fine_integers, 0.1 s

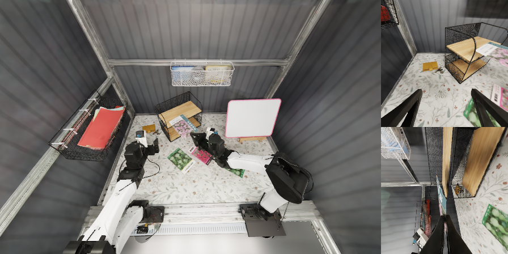R 371 47 204, 72 67 -18, -13 -12 -98, 2. L 338 299 203, 94 -1 -33, -1 -100 2, 88. Camera -50 62 797, 63 -1 -78, -2 -100 -1
37107,4727,20411,-16394,7139,-6012,208,33809,29865,20331,25431,136,18030,8754

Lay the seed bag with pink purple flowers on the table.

35483,3483,21896,-16006,6939,-6165,0,33793,29847,20343,25424,110,18026,8744
